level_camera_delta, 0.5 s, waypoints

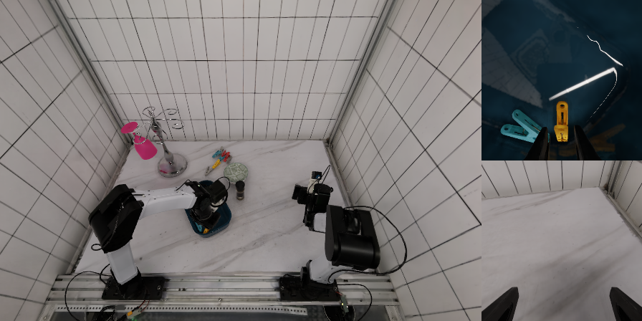R 286 788 520, 7 44 89, 99 7 -11, 93. L -138 833 373, 2 100 4, 86 0 -51, 24. Camera 870, -1 76 65, 100 1 0

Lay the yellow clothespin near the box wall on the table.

R500500500 L501501501500500500499
